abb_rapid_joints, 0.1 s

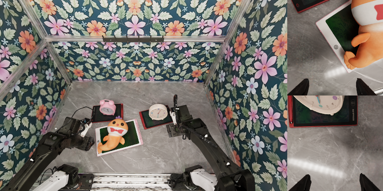R joints 16 63 47 -49 0 1, 243 -238 134, 39 11 -91, 26 -97 0, 72. L joints -15 46 39 -59 2 2, 177 250 125, 36 -13 -92, -31 -95 1, 71. Camera -131 -67 898, 63 1 -78, 1 -100 0
T_ROB_R: MoveAbsJ [15.7,62.9,46.6,-48.9,-0.4,1.0], vmax, fine, tool0;
T_ROB_R: g_MoveTo 71.8;
T_ROB_L: MoveAbsJ [-15.0,46.4,38.5,-58.7,2.3,1.6], vmax, fine, tool0;
T_ROB_L: g_MoveTo 70.8;

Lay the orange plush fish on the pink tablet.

T_ROB_R: g_MoveTo 72.1;
T_ROB_L: MoveAbsJ [-14.2,46.5,40.2,-58.4,1.3,0.7], vmax, fine, tool0;
T_ROB_L: g_MoveTo 72.4;
